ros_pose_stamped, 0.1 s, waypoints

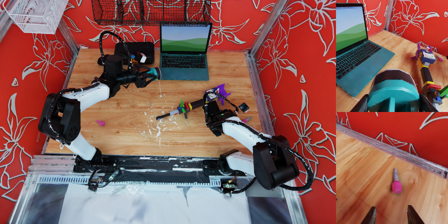R 220 -369 86, 42 -76 -50, -87 -50 3, 38. L 393 53 200, 42 -87 -27, -86 -47 20, 62. Camera -154 -33 869, 46 0 -89, 2 -100 1
right_pose: {position: {x: 0.2201, y: -0.3691, z: 0.0859}, orientation: {x: 0.753, y: -0.426, z: 0.428, w: 0.261}}
right_gripper: {position: 0.0380}
left_pose: {position: {x: 0.3931, y: 0.0530, z: 0.1996}, orientation: {x: 0.713, y: -0.353, z: 0.477, w: 0.374}}
left_gripper: {position: 0.0616}

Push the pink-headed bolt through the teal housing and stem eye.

right_pose: {position: {x: 0.2220, y: -0.3858, z: 0.0679}, orientation: {x: 0.732, y: -0.423, z: 0.463, w: 0.267}}
right_gripper: {position: 0.0374}
left_pose: {position: {x: 0.3932, y: 0.0533, z: 0.1991}, orientation: {x: 0.714, y: -0.348, z: 0.479, w: 0.374}}
left_gripper: {position: 0.0496}
